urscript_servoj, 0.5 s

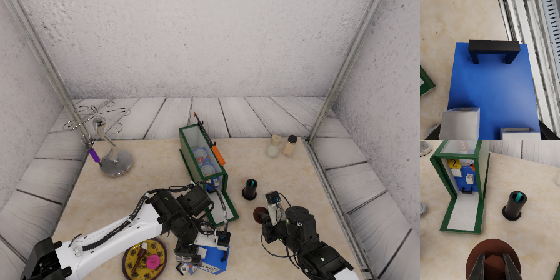R joints 23 42 29 -20 0 0, 257 -199 162, 77 32 -54, 38 -92 0, 20. L joints -53 92 78 -63 20 48, 154 9 151, -15 -37 -92, -97 24 6, 71. Camera -75 5 863, 69 -4 -72, -4 -100 2
servoj([0.3932, 0.7402, 0.4991, -0.3417, -0.0002, -0.0048]) # right
rq_move(200) # right
servoj([-0.9180, 1.6042, 1.3540, -1.1062, 0.3561, 0.8422]) # left
rq_move(63) # left

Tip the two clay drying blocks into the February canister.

rq_move(255) # right
servoj([-0.9092, 1.5761, 1.3627, -1.0371, 0.3985, 0.8490]) # left
rq_move(174) # left
